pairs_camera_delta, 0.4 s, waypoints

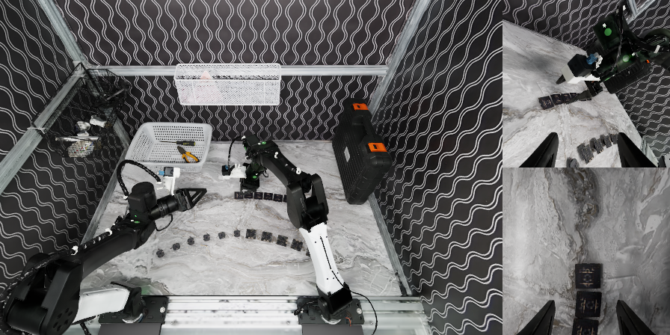R -35 78 973, -42 58 70, -3 -78 63, 59. L -175 82 813, 78 -32 53, 53 -9 -84, 56. Camera 879, 0 -63 -78

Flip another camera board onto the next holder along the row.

R: position x=-4 y=+12 z=+16 rotation rx=-1.3 ry=-2.0 rz=+0.9 grip=-2 | L: position x=+0 y=+0 z=+0 grip=+1
